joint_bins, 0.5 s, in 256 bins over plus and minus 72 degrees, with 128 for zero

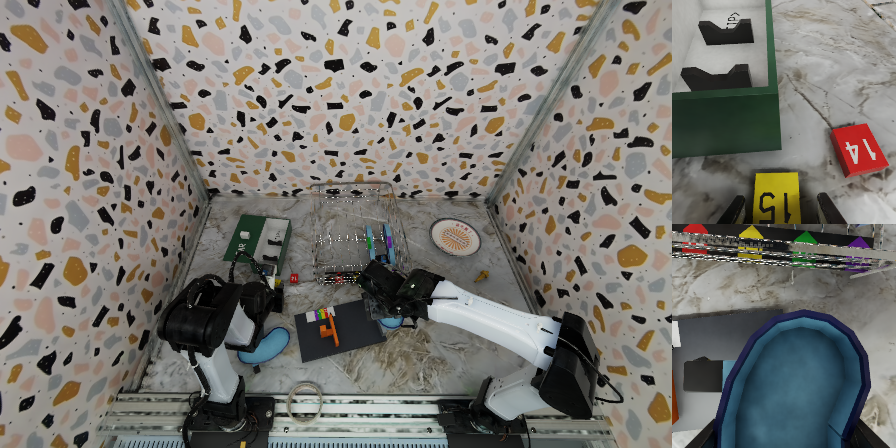R joints 54 89 71 -57 17 43, 230 -67 144, 40 3 -91, 15 -99 3, 69. L joints -9 104 14 59 1 0, 345 251 17, 85 -15 -50, -16 -99 1, 39. Camera -110 67 870, 64 -1 -77, 1 -100 2

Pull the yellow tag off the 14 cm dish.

128 128 128 128 128 128 150 123 108 126 105 120 123 109
